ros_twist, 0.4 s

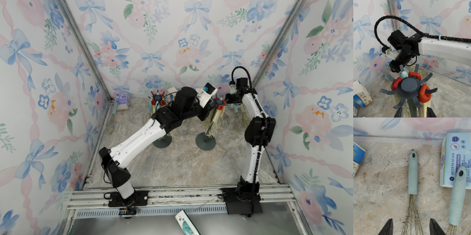R 577 -337 165, 57 4 -82, 5 -100 -1, 39. L 305 -107 430, 50 -83 -26, -86 -51 -1, 26. Camera -130 79 913, 60 -5 -80, -4 -100 3

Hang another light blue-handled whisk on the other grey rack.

right_twist: {linear: {x: 0.054, y: -0.004, z: -0.071}, angular: {x: -0.02, y: 0.05, z: -0.02}}
right_gripper: {position: 0.040}
left_twist: {linear: {x: -0.014, y: -0.011, z: -0.002}, angular: {x: 0.00, y: 0.01, z: 0.34}}
left_gripper: {position: 0.027}
